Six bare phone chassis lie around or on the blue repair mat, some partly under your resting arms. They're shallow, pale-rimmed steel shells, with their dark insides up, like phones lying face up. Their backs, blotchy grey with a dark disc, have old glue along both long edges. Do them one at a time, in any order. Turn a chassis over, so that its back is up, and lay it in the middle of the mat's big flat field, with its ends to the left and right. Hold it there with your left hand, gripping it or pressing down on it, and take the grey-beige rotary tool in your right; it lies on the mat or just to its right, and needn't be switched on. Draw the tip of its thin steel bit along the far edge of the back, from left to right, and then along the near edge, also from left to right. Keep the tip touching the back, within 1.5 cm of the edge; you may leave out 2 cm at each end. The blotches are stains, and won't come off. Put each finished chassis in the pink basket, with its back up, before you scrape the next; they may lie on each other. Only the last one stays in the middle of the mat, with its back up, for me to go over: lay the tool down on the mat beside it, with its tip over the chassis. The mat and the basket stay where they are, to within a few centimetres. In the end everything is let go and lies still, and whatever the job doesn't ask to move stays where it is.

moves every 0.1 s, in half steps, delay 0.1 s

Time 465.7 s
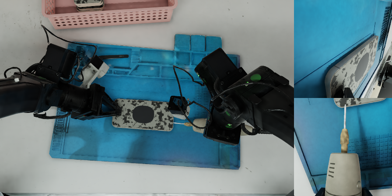C571 R541697303489599500523502597035 L487709316580560493560420496000

R462526539510476551490 L494510498
R461530538510476549490 L496510499
R461532534509478543490 L493510500
R463534528506478536490 L493510500
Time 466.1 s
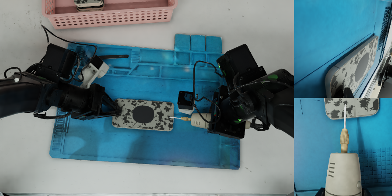C571 R539702308469595503516503599035 L487709316580560493560420496000

R466532520505482531490 L493510500
R472522515505486523490 L496510499
R475518511503488520490 L494510498
R477518511502490518490 L493510500
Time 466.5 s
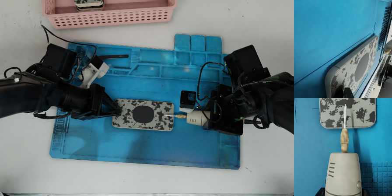C571 R537705310459591504511501599035 L487709316580560493560420496000

R481522509498492516490 L493510500
R484524506498492516490 L496510499
R484524506498492516490 L494510498
R483520503500492514490 L494510501
